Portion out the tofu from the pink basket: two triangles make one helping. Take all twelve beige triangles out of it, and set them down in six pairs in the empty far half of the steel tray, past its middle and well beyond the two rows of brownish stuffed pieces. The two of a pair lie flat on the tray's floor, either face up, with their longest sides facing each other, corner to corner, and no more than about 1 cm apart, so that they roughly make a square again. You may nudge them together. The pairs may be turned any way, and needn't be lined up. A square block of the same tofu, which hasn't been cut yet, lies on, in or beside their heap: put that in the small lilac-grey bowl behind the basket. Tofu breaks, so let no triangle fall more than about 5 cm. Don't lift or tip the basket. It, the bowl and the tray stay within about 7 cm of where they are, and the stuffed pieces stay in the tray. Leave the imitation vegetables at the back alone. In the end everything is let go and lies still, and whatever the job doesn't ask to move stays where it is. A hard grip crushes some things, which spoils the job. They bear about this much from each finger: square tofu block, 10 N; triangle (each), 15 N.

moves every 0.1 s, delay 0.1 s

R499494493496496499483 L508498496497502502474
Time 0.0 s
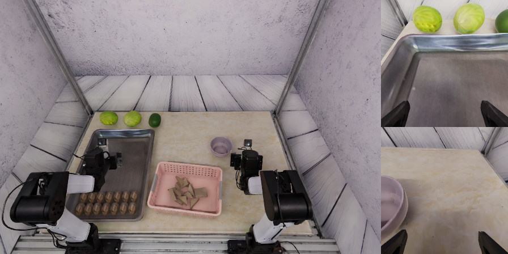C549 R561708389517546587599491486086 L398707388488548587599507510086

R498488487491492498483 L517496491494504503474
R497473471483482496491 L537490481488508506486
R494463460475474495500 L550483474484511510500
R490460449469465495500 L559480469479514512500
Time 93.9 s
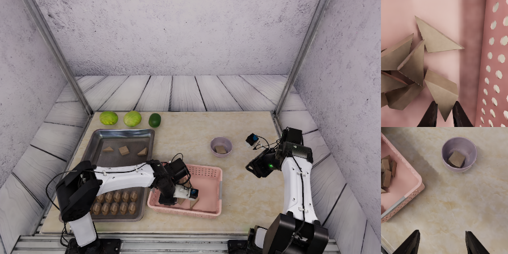C549 R557679357463582543576500564054 L480716334520598502486505401016

L506483504504500493500
L505490503502500495500
L504491502502500496500
L504491502502500496500
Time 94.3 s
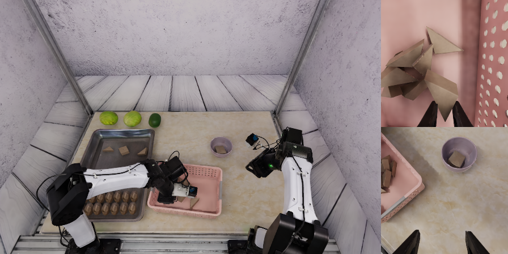C549 R557679357463582543576500564054 L481712335525597505486509401016

L504491502502500496500
L503491501502500496500
L503492501501500497500
L502494501
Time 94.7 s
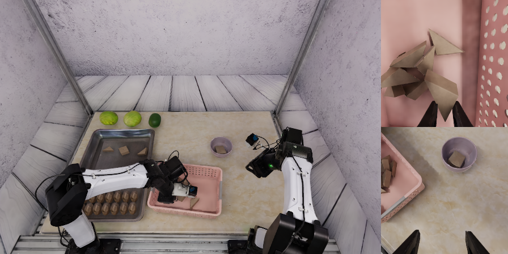C549 R557679357463582543576500564054 L481711335527596506486510401016

L502498500
hold
hold
hold
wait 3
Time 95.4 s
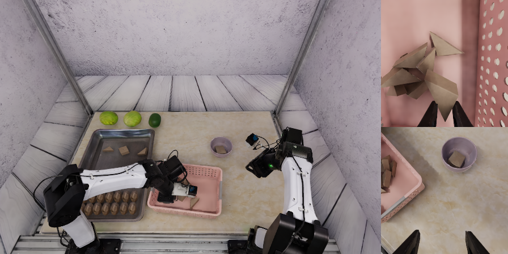C549 R557679357463582543576500564054 L482710335528596506486510401016

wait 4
L495490505
L490480508
L474465516499500502500
L460453521499501503500
L442462527498502505500
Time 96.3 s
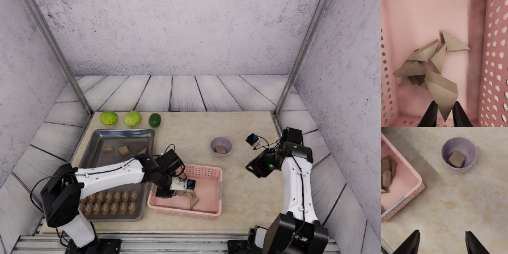C549 R557679357463582543576500564054 L479704340529595507490511401016

L429478528497504506500
L421497527494506508500
L421505527493508508500
L425508529494509506500
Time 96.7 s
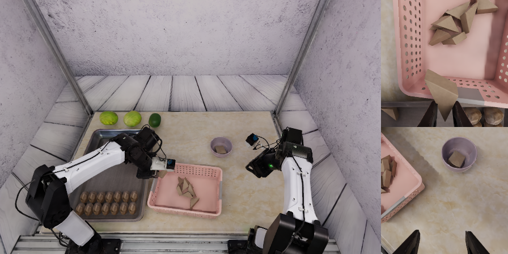C549 R557679357463582543576500564054 L457694354526596509495511401016

L429513530494510506500
L430522529493510506500
L432526529493511505500
L432526530493510504500
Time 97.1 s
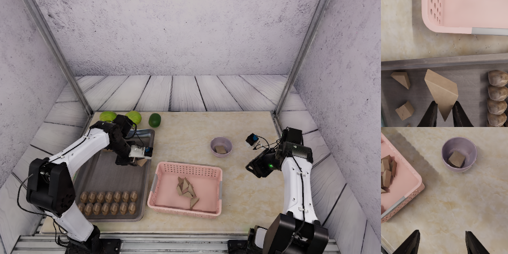C549 R557679357463582543576500564054 L433696369522597508495510401016

L433525531493510503500
L433525531493509503500
L433526530493509503500
L433527527492508504500
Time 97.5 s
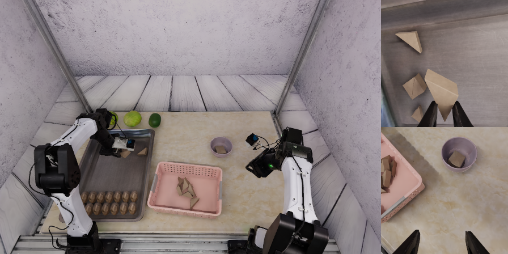C549 R557679357463582543576500564054 L409702384519598507494508401016

L433528526491508504500
L444528516491507503500
L456528506490507503500
L476524491489506501500
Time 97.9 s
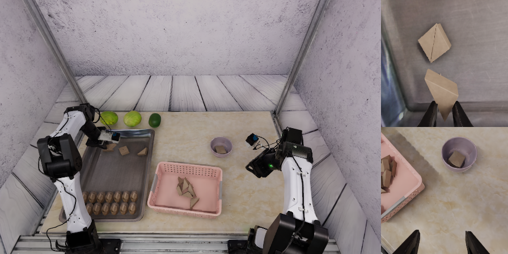C549 R557679357463582543576500564054 L387708399515598508492509401016

L490520486489506500500
L498516483490505500500
L501514484491504500500
L502514485491503500500
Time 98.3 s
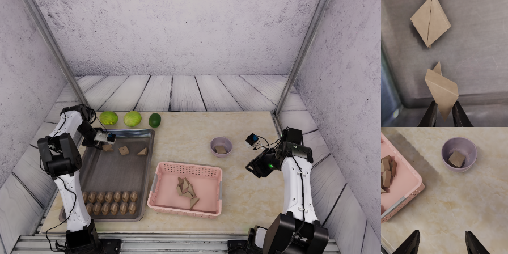C549 R557679357463582543576500564054 L382710400515599506489507401016

L502514485491503500500
L502514485491503500500
L502514485491503500500
L502512487492502499500
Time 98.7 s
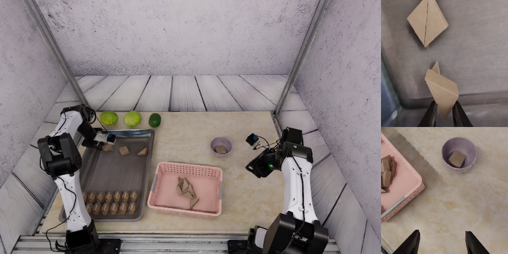C549 R557679357463582543576500564054 L382711398514599503488505401016

L502509490494501499500
L501504494497501500500
L501500498
hold
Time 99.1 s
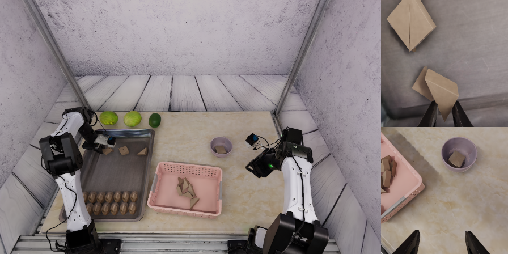C549 R557679357463582543576500564054 L382714396515599498487500401016

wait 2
L500502499
L500504499500499499500
L499508499
L499510501502498500500
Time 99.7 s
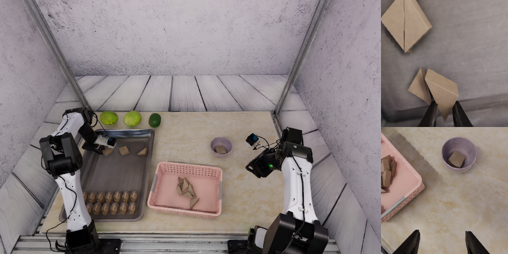C549 R557679357463582543576500564054 L383714395515599496486498401016

L499513502
L499514503503499500500
L498507507504499501500
L498504507505499501500
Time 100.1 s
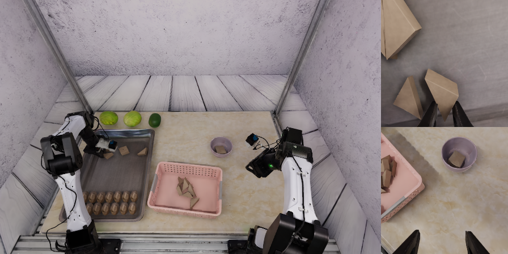C549 R557679357463582543576500564054 L383719393515599494486496401016

L498501507504499501500
L499500506504499500500
L499498506503499500509
L499498506503499500509
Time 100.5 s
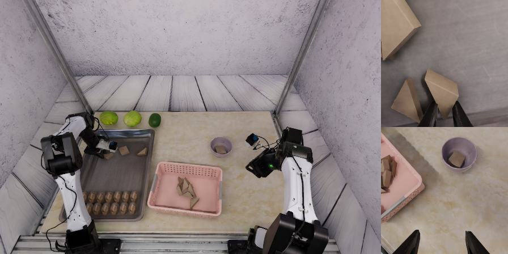C549 R557679357463582543576500564054 L383721393515599495486497401017

L499498506503499500505
L499498505503499500500
L499498505503499500500
L500498503
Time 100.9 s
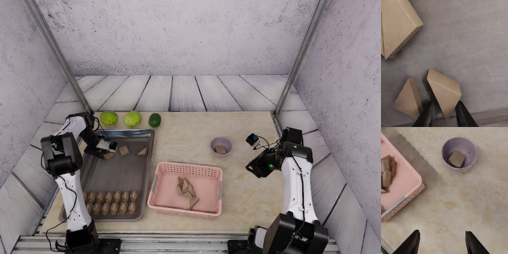C549 R557679357463582543576500564054 L383721394515599496486498401024

L500494503
L500490502
L500480503
L500471503
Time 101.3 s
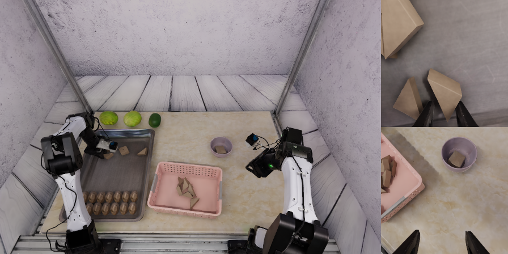C549 R557679357463582543576500564054 L383721394515599496486498401024

L502468504502497500500
L505470503501495499500
L511481504499488498500
L516488508499483497500
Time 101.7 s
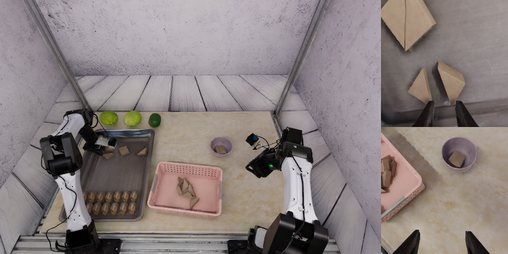C549 R557679357463582543576500564054 L382716396514599498490500401024

L516496509499482497540
L517503509499484497540
L512505507500488498540
L507507505500493498523
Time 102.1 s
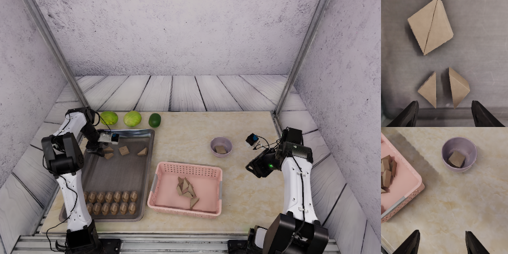C549 R557679357463582543576500564054 L386714398515599500505499400068

L505507502499496498514
L504505501
L504504500
L504504500
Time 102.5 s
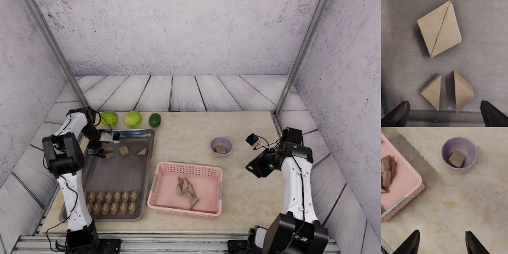C549 R557679357463582543576500564054 L386715399516599501510500400085

L504504500
L504504500
L503504500
L502504500
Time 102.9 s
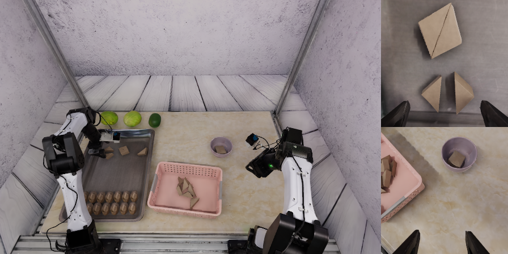C549 R557679357463582543576500564054 L387716399517599501510499401085

L502502500
hold
hold
hold
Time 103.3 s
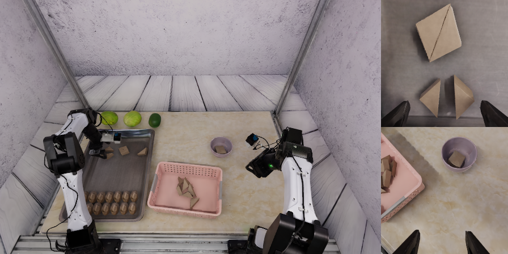C549 R557679357463582543576500564054 L387716399517598500510498401085

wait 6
L500500501
L500502500
L501505500
L501508500500501501500
L501509500
L501512499
L501514497
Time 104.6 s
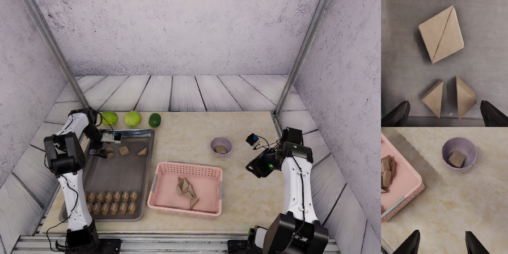C549 R557679357463582543576500564054 L388717400517599501510500400085

L500514496
L500513496
L500511496
L500510497
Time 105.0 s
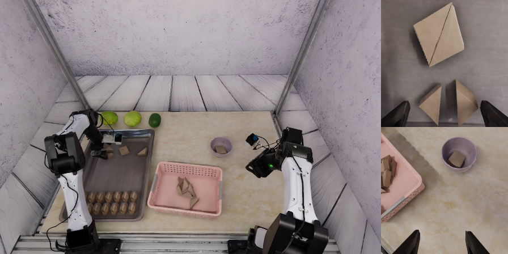C549 R557679357463582543576500564054 L388719399517599501509499400085

L500508497
L500506498
L500506497
L500505497
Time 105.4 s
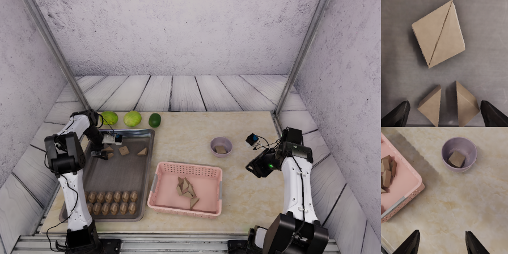C549 R557679357463582543576500564054 L388720399517599501509500400085

L500506497
L500504497
L499503498
hold
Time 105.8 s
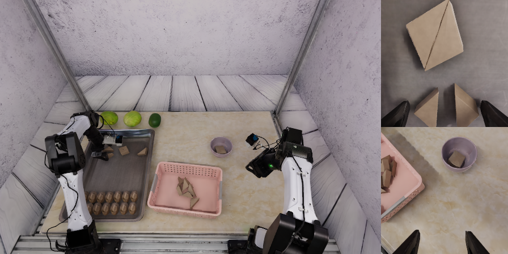C549 R557679357463582543576500564054 L388721399517599500509499400085

hold
hold
hold
hold
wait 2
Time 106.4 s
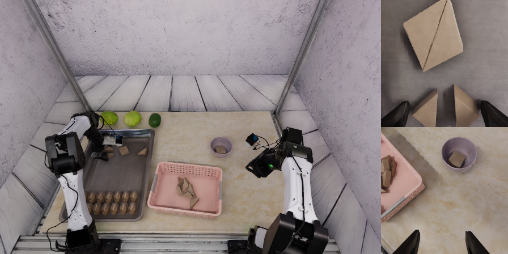C549 R557679357463582543576500564054 L388721399517599500509499400085

L500499500500500500467
L500499500500500500467
L500499500501500500482
hold
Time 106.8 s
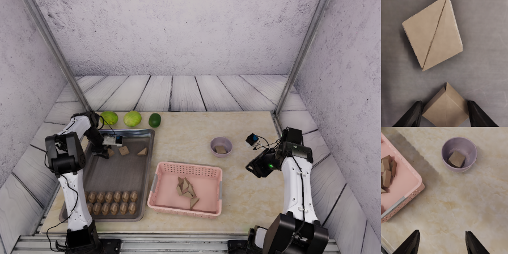C549 R557679357463582543576500564054 L388721398517599500509498400053

hold
L500498501
L500497501500500500517
L500497501500500500517
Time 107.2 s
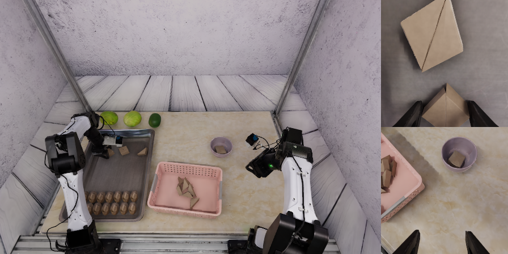C549 R557679357463582543576500564054 L388722398517599500509499400057

L500497501500500500509
L500497501
L500497501
L500497501
L500497501
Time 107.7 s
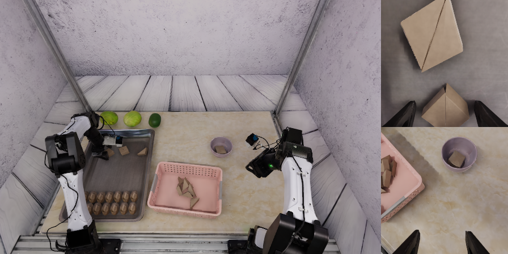C549 R557679357463582543576500564054 L388722398517599500509499400069

hold
hold
hold
hold
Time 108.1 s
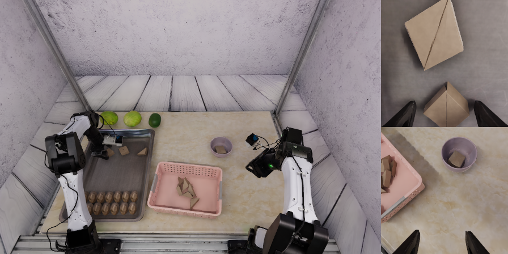C549 R557679357463582543576500564054 L388721399517599500509499400069

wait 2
L500498500
L500494500
L500485500
L500476499
L509470493501501499500
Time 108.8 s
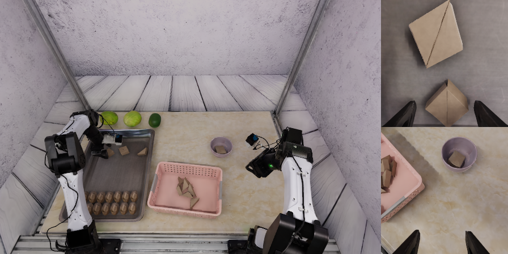C549 R557679357463582543576500564054 L388719399517599500509499400069

L519468486501502497500
L540468473503505495500
L557469464505506493500
L570472459507507491500
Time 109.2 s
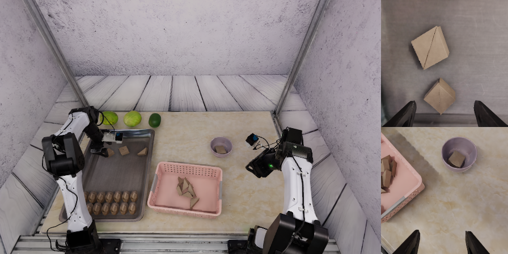C549 R557679357463582543576500564054 L396710391518598499505498400069

L573474465510506490500
L572476469511505489473
L571478470511505489473
L571480470511504488485
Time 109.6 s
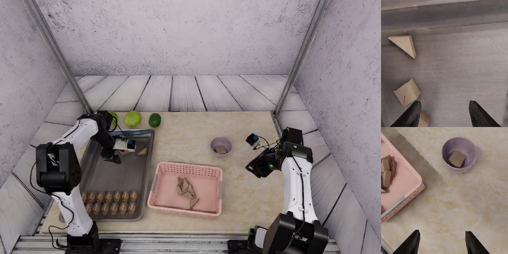C549 R557679357463582543576500564054 L417702379524597503495504400050

L571480468511504488500
L572484467510503488500
L573488468510503488500
L573493468510503488500
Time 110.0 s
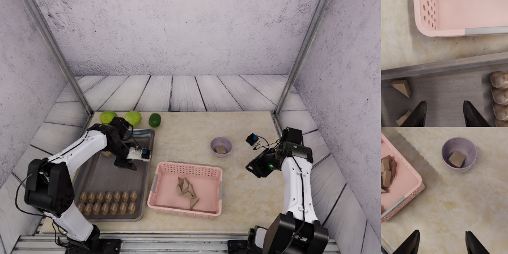C549 R557679357463582543576500564054 L439697365532594508486513402043

L573497468510502488500
L573497469510501488500
L573497471511500488500
L570504476512499488500
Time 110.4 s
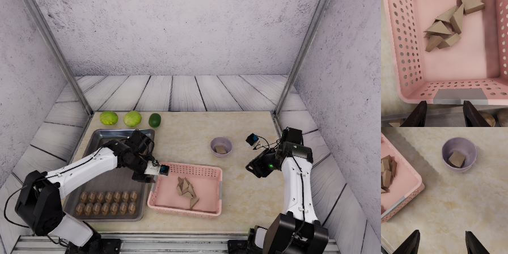C549 R557679357463582543576500564054 L462697350540591510478521405043

L567511478513499488500
L561523483513498488500
L559530488513498488500
L545530501511497489500
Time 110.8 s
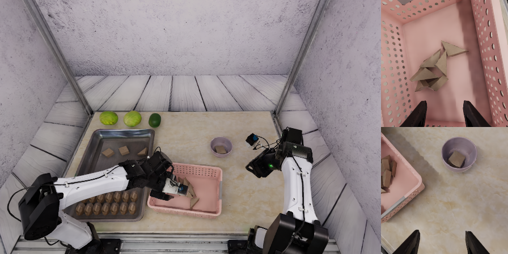C549 R557679357463582543576500564054 L482703337547587515473530409043

L534525511509496490500
L522512517508496491500
L516503518507496492500
L511501513505497493500
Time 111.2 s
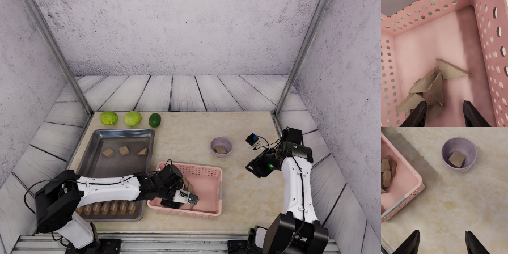C549 R557679357463582543576500564054 L490711336550584520474536410043

L507502509503498495500
L505503507502498496500
L503504506502498497500
L502504506502498497500
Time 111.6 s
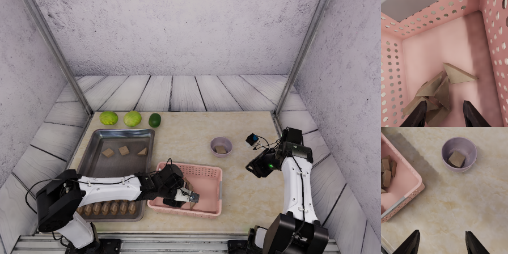C549 R557679357463582543576500564054 L492711337552582522476539411043

L502504505502499498500
L502504505
L502501505
L502499504
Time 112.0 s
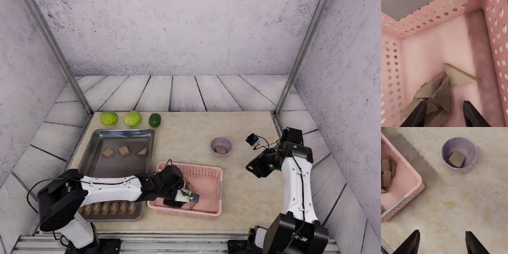C549 R557679357463582543576500564054 L492712337553582522477539411043

L501499502
hold
hold
hold
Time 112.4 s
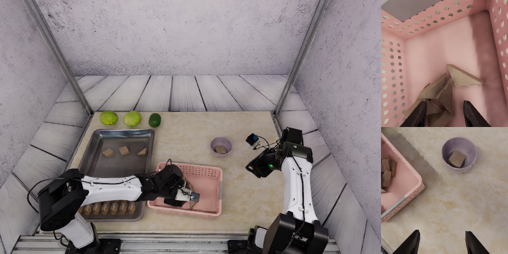C549 R557679357463582543576500564054 L493712338554581524478541411043

hold
L499502501
L500504502
L501508505
L503511507
L504512507
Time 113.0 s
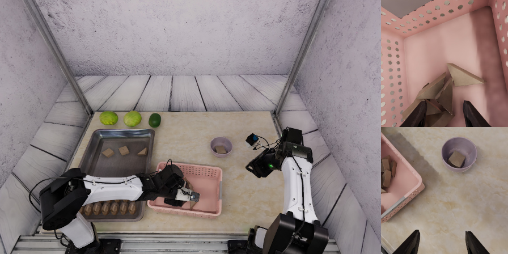C549 R557679357463582543576500564054 L492713339553582524478540411043

L506510506
L506506504
L505504503501502498500
L504501501
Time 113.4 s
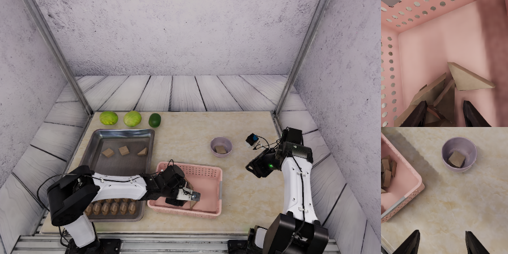C549 R557679357463582543576500564054 L493717341552582524479540411043

L503500500
L503499499
L502499499
L502500499
